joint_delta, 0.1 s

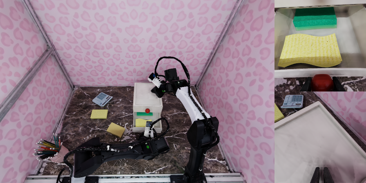R joints 12 113 112 -50 -25 -32, 489 -127 238, 46 55 -70, 79 -61 3, 8. L joints -74 113 81 -34 -51 -58, 248 -80 117, 81 -3 -59, -6 -100 -3, 31. Camera -78 -12 896, 65 -1 -76, -1 -100 0

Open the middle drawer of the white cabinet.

R499513491470519504499 L469479524376558419493
